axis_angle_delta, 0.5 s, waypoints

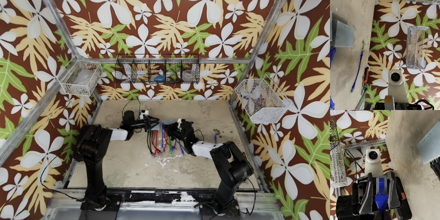R 387 -13 168, 60 76 -24, -24 -11 -96, 6. L 433 33 155, 29 -95 -11, 15 -7 99, 25. Camera -97 -48 886, 65 4 -76, 4 -100 -2

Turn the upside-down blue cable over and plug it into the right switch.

right position: -1.3 -4.2 0.4; rotation: -1.00 -0.09 0.03 26.2; gripper: 0.0
left position: 1.7 -3.8 -1.9; rotation: 0.38 -0.84 -0.39 28.3; gripper: 0.0
